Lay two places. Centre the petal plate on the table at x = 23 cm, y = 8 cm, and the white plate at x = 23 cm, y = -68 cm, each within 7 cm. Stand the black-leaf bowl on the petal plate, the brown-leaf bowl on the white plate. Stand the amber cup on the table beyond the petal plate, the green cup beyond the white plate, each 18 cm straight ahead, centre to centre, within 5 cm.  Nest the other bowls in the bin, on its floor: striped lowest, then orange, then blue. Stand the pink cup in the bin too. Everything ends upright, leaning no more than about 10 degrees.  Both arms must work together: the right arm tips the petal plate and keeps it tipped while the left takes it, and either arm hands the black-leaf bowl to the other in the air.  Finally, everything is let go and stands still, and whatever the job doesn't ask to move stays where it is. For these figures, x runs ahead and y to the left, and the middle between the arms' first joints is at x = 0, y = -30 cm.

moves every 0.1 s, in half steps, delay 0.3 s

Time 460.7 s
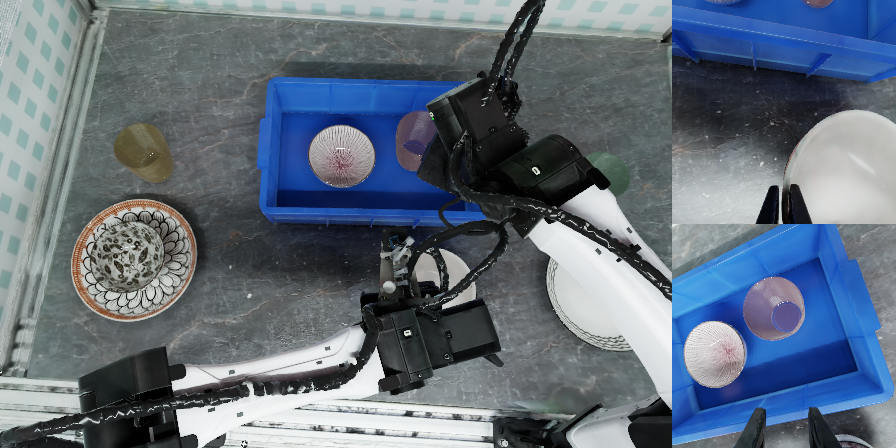C572 R543660325496587549592523468027 L526681288509583555599486506004

R536514441492494501500 L476428558511496487496
R532528436492494501500 L474428562511496485496
R537538421490496501500 L469424574513494483496
R526526444494496502500 L474424566515494481496
R520526446496496504500 L479422568517494481497
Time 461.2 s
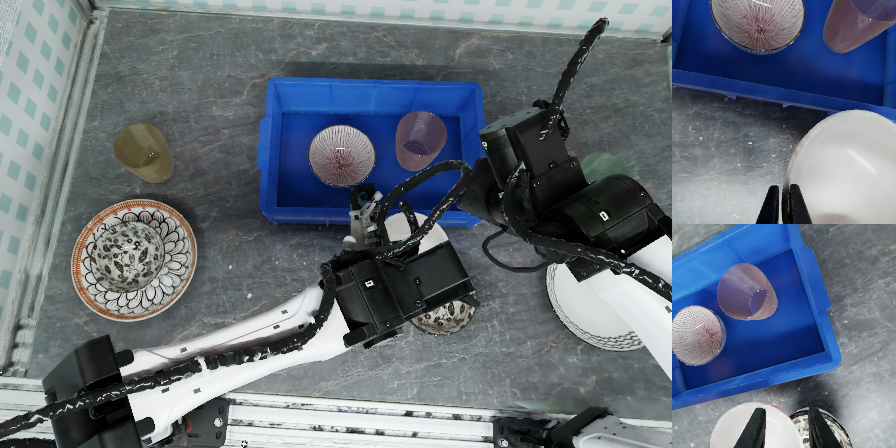C572 R553658313495588548592523468027 L516675299504584554598487513004

R520538440496496502500 L481422571517492481496
R523550428494496502500 L476422586517488481496
R514536447 L481424575519490483496
R505536452 L478436582521486485496
R498546446498498506500 L479456580519488487497
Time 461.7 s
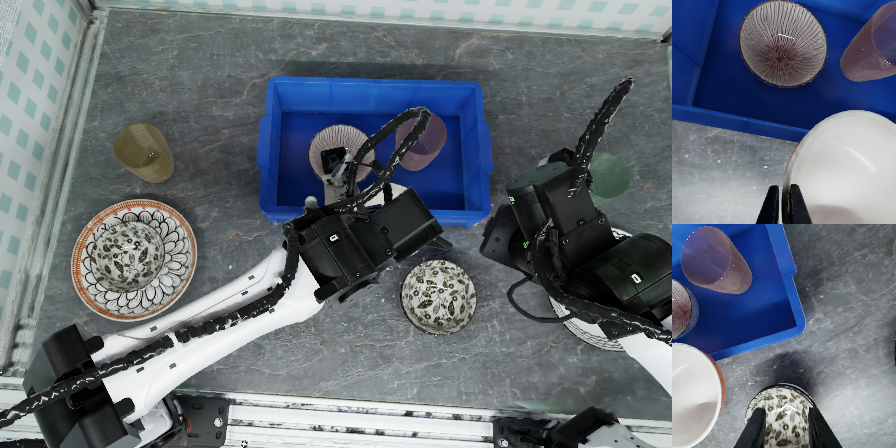C572 R560662300495588546592522468027 L508672309503585552597486518004

R501560432 L476466590517486487496
R503544452 L489466579517488487496
R497544460 L491474579519490487496
R494550464 L495480575519492485496
R493560456 L495482577519492485496
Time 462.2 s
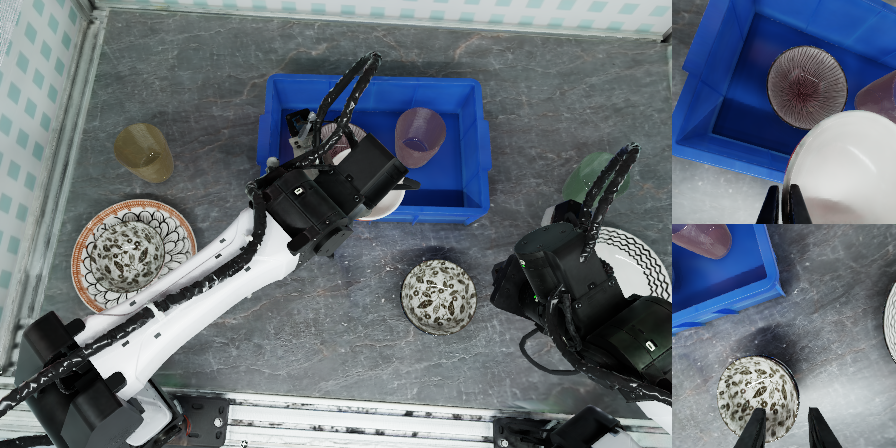C572 R563669287492588546593523471027 L499670322498585552594484529004

R496550464 L491488575519490487496
R499532482500508502500 L500482556519494489496
R497530488500508502500 L505480548519498489496
R495530490500506502500 L505480544519498489496
R493534486 L499484544517496491496
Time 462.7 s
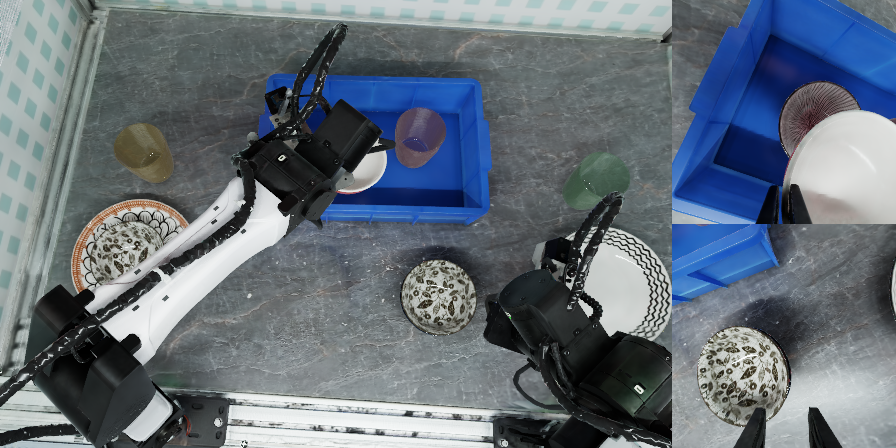C572 R561676279491588546593524472027 L494674331496585552592482535004

R495532488 L497486544516496493497
R495528492 L501486540516496493496
R497528492 L503484538516496493496
R497528492 L503480538518496493497
R497528490 L501480540518496493496
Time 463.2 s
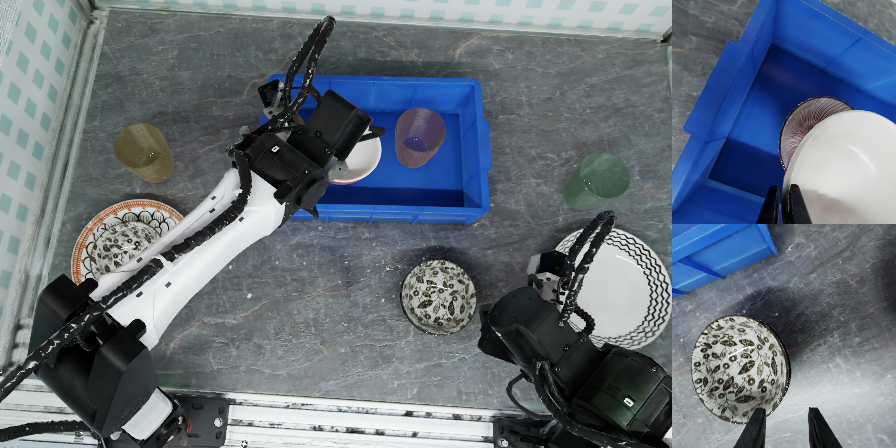C572 R560679276490588546592526471027 L492676335497585553591481537004

R500524494 L502478536518498493496
R502520496 L504476532518498493497
R504516500 L508474528518500493496
R504516500 L510474525518500493496
R504518498 L508474526516498493497
